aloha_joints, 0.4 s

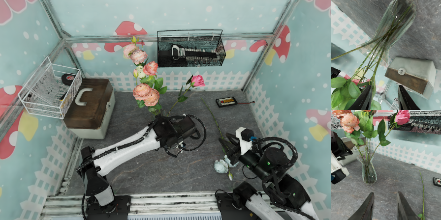R joints 31 17 41 -34 -3 -1, 176 -197 313, 83 53 -18, 54 -84 -1, 33. L joints -63 97 99 -79 -48 69, 264 62 268, 73 21 -66, -61 64 -47, 35. Camera -126 52 889, 61 -2 -79, -2 -100 1
[-1.104, 1.698, 1.733, -1.377, -0.841, 1.203, 0.38, 0.541, 0.299, 0.723, -0.597, -0.047, -0.016, 0.36]

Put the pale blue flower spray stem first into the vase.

[-1.107, 1.345, 1.373, -1.084, -0.590, 0.903, 0.39, 0.541, 0.299, 0.723, -0.597, -0.047, -0.016, 0.37]
